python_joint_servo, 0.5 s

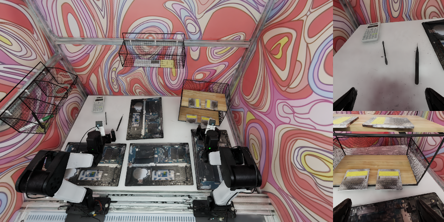R joints 2 96 25 52 11 4, 410 -319 91, 94 -16 -31, -17 -99 -1, 94. L joints -5 89 20 45 -15 2, 379 320 79, 90 20 -39, 17 -98 -13, 94. Camera -85 -71 846, 64 1 -77, 2 -100 1
right.servo_j([0.037, 1.676, 0.438, 0.910, 0.184, 0.076])
right.gripper.move(0.094)
left.servo_j([-0.080, 1.546, 0.357, 0.785, -0.270, 0.038])
left.gripper.move(0.094)

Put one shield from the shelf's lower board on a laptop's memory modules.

right.servo_j([0.014, 1.687, 0.535, 0.705, 0.150, 0.078])
